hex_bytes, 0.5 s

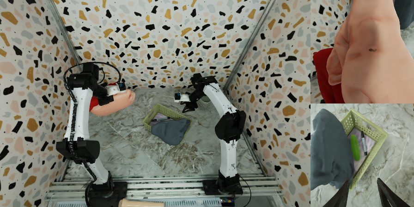R 179 700 546, -47 88 0, -6 -3 100, 60. L -223 558 497, 26 86 44, 33 35 -88, 4. Camera 875, 0 77 64, 100 0 0

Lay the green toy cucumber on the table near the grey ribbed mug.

99280F98D8977CA6815DA63876176F8567AF788FFF
